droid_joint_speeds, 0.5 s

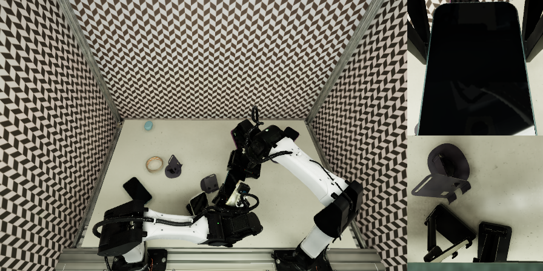R joints 36 99 99 -78 -10 54, 269 -67 214, 6 26 -96, -28 -92 -27, 71. L joints -82 93 57 -12 -64 -26, 201 -40 189, 92 -18 -34, -28 -92 -29, 71. Camera -112 63 905, 63 0 -78, 0 -100 0

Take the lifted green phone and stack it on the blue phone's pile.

[-0.01, 0.00, 0.01, -0.01, 0.00, 0.00, 0.00, 0.00, 0.01, 0.01, -0.01, -0.01, -0.02, 0.40]
